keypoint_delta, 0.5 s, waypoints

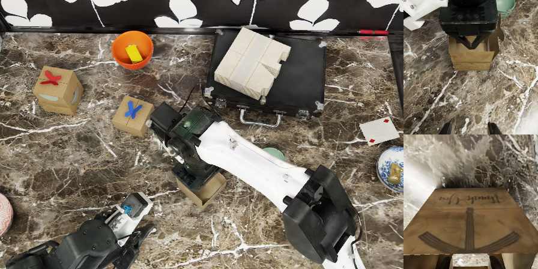R -17 861 273, 3 100 -2, 70 0 72, 30. L -130 782 156, 52 65 55, 72 0 -69, 30. Camera 939, -2 92 40, 100 2 0

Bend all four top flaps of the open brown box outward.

R500504498456500458541500550 L500500500503501497497501503
